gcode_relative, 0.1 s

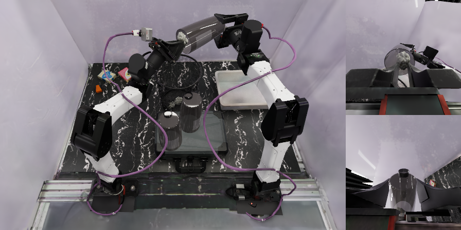R 598 -120 377, 94 33 -3, -3 -1 -100, 76. L 468 31 391, 68 -60 42, -73 -53 43, 26. Camera -124 31 855, 50 3 -86, 3 -100 -2

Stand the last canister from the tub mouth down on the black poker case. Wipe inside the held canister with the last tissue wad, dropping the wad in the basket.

T1 G91 G1 X-0.2 Y0.5 Z0.1 A0.0 B0.0 C0.0 S35.1
T2 G91 G1 X1.0 Y0.9 Z1.3 A-1.6 B3.9 C1.3 S0.0
